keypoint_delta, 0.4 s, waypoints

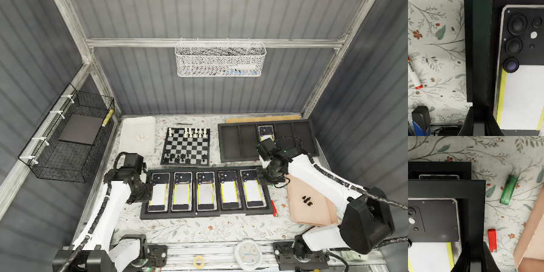R 258 769 377, 0 99 17, 100 0 4, 15. L -239 768 306, 0 99 16, 100 -1 4, 15. Camera 883, 0 78 63, 100 0 0

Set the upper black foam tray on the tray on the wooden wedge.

R640471598507500499476501499 L642474586478501500509499500
